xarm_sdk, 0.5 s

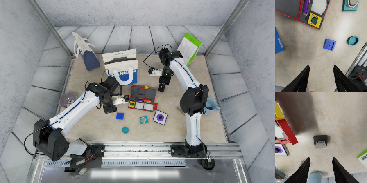R 428 -182 105, -1 -2 -100, 93 -36 0, 54. L 243 152 118, 2 -9 -100, -97 -22 0, 56. Camera 0 0 850, 43 0 -90, 0 -100 0
right.set_servo_cartesian([427.8, -181.7, 104.6, -179.7, 1.5, 69.2])
right.set_gripper_position(504)
left.set_servo_cartesian([243.3, 152.0, 117.8, -179.9, -5.5, -77.0])
left.set_gripper_position(525)

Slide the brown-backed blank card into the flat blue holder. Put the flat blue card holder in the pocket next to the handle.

right.set_servo_cartesian([430.3, -181.3, 109.2, -180.4, 1.1, 69.9])
right.set_gripper_position(499)
left.set_servo_cartesian([208.2, 128.3, 61.5, -179.7, -0.1, -90.3])
left.set_gripper_position(528)
